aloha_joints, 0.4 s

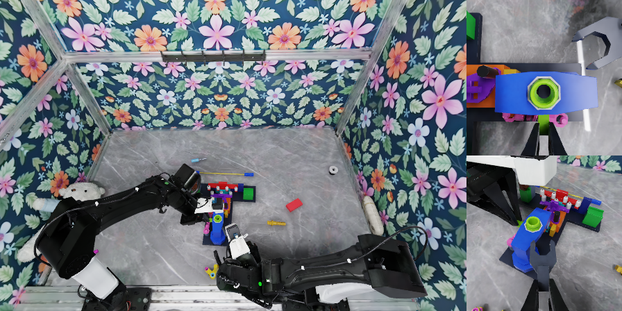R joints 87 69 28 -13 52 45, 145 -57 111, 80 33 -51, 39 -92 3, 11. L joints -37 95 62 -39 25 53, 237 37 83, -4 -50 -86, -100 7 1, 10. Camera -119 -67 883, 62 1 -78, 0 -100 -1
[-0.644, 1.662, 1.080, -0.675, 0.440, 0.921, 0.11, 1.527, 1.209, 0.493, -0.231, 0.907, 0.793, 0.12]

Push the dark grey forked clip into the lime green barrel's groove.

[-0.644, 1.662, 1.080, -0.675, 0.440, 0.921, 0.00, 1.479, 1.238, 0.468, -0.059, 0.856, 0.698, 0.00]
